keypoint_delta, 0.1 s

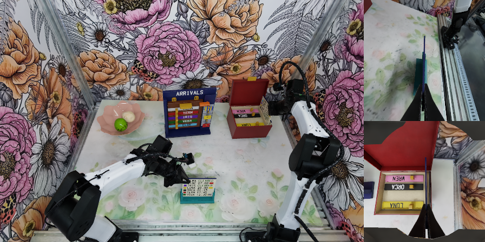R 454 705 681, -3 80 60, 100 -2 7, 3. L 34 755 334, 77 63 -14, 3 -25 -97, 3. Camera 887, 1 76 65, 100 -2 0

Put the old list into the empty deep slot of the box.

R503519481502481521493482521 L502508495497503503497501495
